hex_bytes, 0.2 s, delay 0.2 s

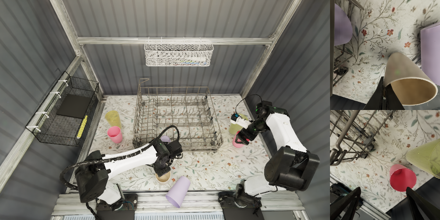R 419 724 404, -18 98 13, 73 4 68, 93. L -30 790 252, -4 100 4, 50 6 -86, 5. Camera 884, 0 77 63, 100 0 0

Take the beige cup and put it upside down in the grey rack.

8B154C7C596FA1B9170007F57F66FF7ED811801FFF
